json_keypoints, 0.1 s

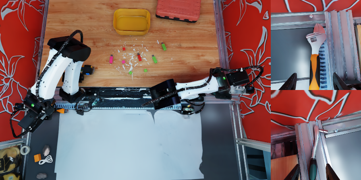R 4 -497 79, -13 -61 -78, -98 21 0, 44. L -87 449 85, 3 51 -86, 100 -7 0, 59. Camera -131 -15 843, 19 0 -98, 1 -100 0
{"right": {"points": [19.3, -423.6, 173.4, 34.8, -503.4, 79.4, -27.8, -489.9, 79.5]}, "left": {"points": [-91.4, 387.6, 188.7, -48.1, 446.0, 85.4, -126.9, 451.3, 85.5]}}

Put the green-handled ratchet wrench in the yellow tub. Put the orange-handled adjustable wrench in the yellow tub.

{"right": {"points": [17.1, -448.5, 130.3, 31.3, -534.1, 41.4, -30.8, -518.7, 39.7]}, "left": {"points": [-98.0, 410.6, 148.7, -59.8, 469.7, 43.9, -137.8, 474.7, 47.5]}}
